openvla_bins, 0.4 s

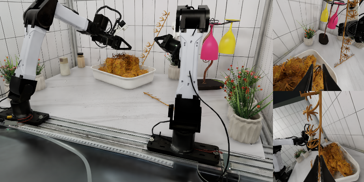R 99 -245 968, -71 -43 56, 53 19 83, 3. L -39 -227 1061, 93 32 19, 12 22 -97, 20. Camera 385, -1 -93 -37

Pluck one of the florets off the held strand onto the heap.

128 128 128 128 128 128 0 111 119 165 132 115 122 0
